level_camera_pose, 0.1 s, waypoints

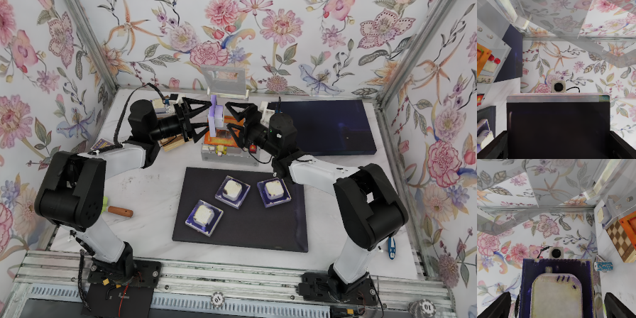R -19 616 554, -75 3 66, 2 100 -3, 84. L -86 618 559, 92 1 38, 0 -100 2, 87. Camera 865, 0 83 55, 100 -1 0
R495654388425503566502600497084 L479654390592501538500400502087

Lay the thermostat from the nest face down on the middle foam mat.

R492654386423503564502600498072 L482655388593501536500400502070
